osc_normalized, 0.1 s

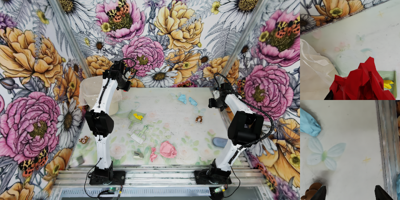R 439 -417 131, 40 -11 -91, -13 -99 7, 63. L 513 227 259, 53 -9 -84, -32 -94 -11, 50. Camera -128 56 880, 64 0 -77, 0 -100 -1

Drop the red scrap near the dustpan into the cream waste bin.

[0.000, 0.000, 0.000, 0.000, 0.000, 0.000, -0.36, -0.019, 0.107, 0.075, -0.024, -0.034, 0.088, 0.79]
